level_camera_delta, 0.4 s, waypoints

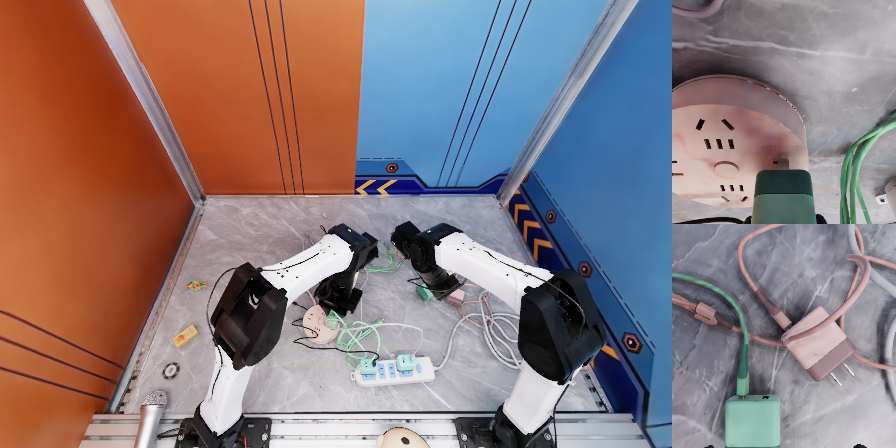R 277 693 385, 46 87 20, 43 -2 -90, 60. L -6 713 304, -11 97 -22, 91 1 -42, 25. Camera 793, 0 76 65, 100 0 0

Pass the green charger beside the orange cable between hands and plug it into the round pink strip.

R499500499500500501501 L496500497500500499475
